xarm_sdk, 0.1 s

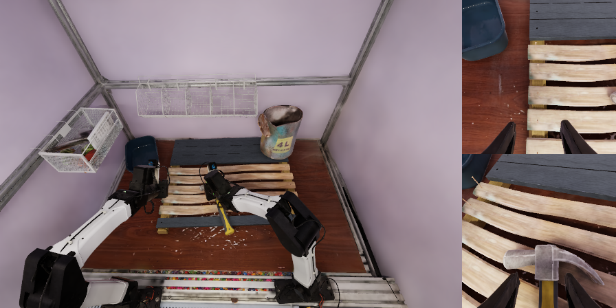R 401 16 97, 67 33 -66, 34 -93 -12, 44. L 379 231 152, 67 -2 -75, -3 -100 0, 45. Camera -85 -61 878, 65 -2 -76, -5 -100 -2
right.set_servo_cartesian([400.8, 16.3, 97.1, -169.4, -47.7, 11.8])
right.set_gripper_position(426)
left.set_servo_cartesian([379.4, 230.6, 152.3, -179.8, -41.8, -2.1])
left.set_gripper_position(435)

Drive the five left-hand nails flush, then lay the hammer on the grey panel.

right.set_servo_cartesian([386.3, 6.6, 133.4, -172.1, -43.6, 14.1])
right.set_gripper_position(437)
left.set_servo_cartesian([379.3, 230.6, 152.3, -179.9, -41.8, -2.1])
left.set_gripper_position(440)
